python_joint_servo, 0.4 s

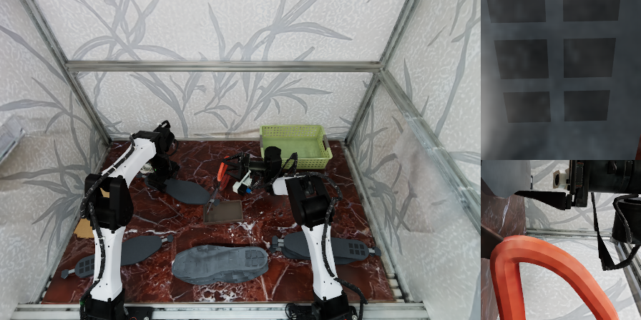R joints 16 138 84 52 -68 -94, 485 -7 130, 12 99 -1, -4 1 100, 56. L joints -10 132 119 -76 0 -78, 441 218 72, -1 -2 -100, 92 -39 0, 65. Camera -124 -59 888, 64 0 -76, 0 -100 0
right.servo_j([0.281, 2.406, 1.467, 0.911, -1.184, -1.636])
right.gripper.move(0.056)
left.servo_j([-0.182, 2.311, 2.072, -1.334, 0.007, -1.366])
left.gripper.move(0.065)

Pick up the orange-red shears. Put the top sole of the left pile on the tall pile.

right.servo_j([0.279, 2.459, 1.476, 0.955, -1.163, -1.621])
right.gripper.move(0.015)
left.servo_j([-0.183, 2.307, 2.035, -1.299, -0.011, -1.371])
left.gripper.move(0.024)
